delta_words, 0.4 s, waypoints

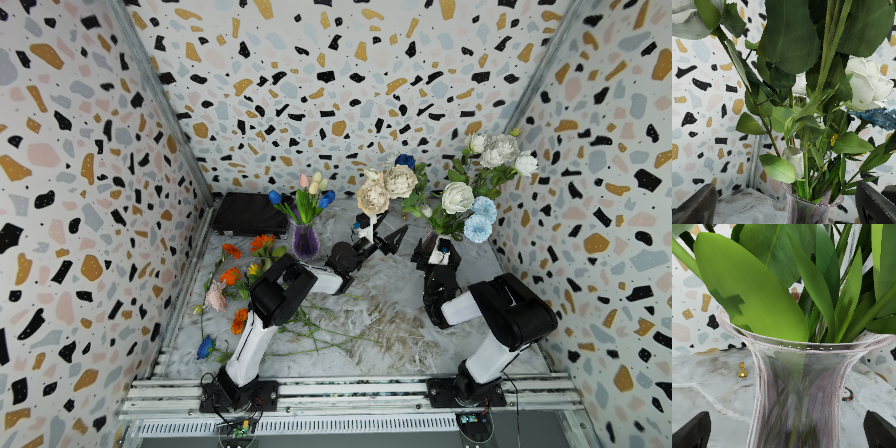R 333 726 525, 26 0 97, 97 -2 -26, 93. L 176 605 523, 74 -44 51, 49 -17 -85, 82. Camera 881, 1 76 64, 100 -1 0

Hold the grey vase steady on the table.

R right 14 up 4 away 24 tipaway 2 cw 1 L right 0 tipaway 0 close 14
